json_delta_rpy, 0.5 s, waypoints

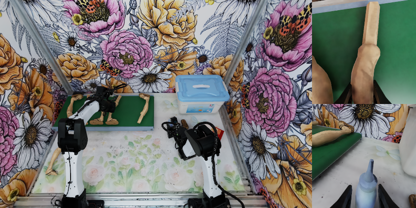R 459 -147 43, 93 32 -19, 34 -94 6, 40. L 569 246 65, 50 -11 -86, -18 -98 2, 30. Camera -104 -49 901, 65 -1 -76, -1 -100 0

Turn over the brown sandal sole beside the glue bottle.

{"right": {"position": {"x": -0.7, "y": 0.1, "z": 0.3}, "rotation": {"roll": 0.2, "pitch": 0.0, "yaw": 0.2}, "grip": 0.59}, "left": {"position": {"x": -0.3, "y": -0.6, "z": 1.4}, "rotation": {"roll": -0.2, "pitch": 0.0, "yaw": -0.2}, "grip": 0.52}}
